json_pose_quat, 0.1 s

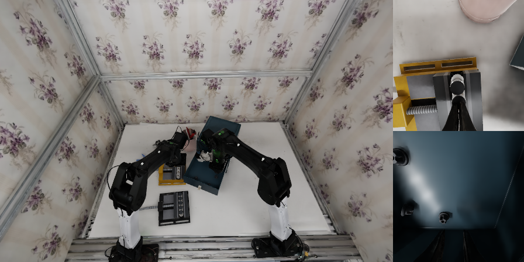R 319 -80 124, -1 -3 -100, 90 -44 0, 24. L 398 124 70, 30 -3 -95, -11 -99 0, 0. Camera -114 34 904, 66 -2 -75, -5 -100 -2
{"right": {"position": [0.319, -0.080, 0.124], "rotation": [0.009, 0.847, 0.531, -0.010], "gripper": 0.024}, "left": {"position": [0.398, 0.124, 0.070], "rotation": [0.008, 0.987, -0.052, 0.151], "gripper": 0.000}}

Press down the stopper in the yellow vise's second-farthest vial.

{"right": {"position": [0.317, -0.080, 0.127], "rotation": [0.009, 0.846, 0.533, -0.011]}, "left": {"position": [0.384, 0.129, 0.044], "rotation": [-0.005, 0.992, -0.054, 0.115]}}
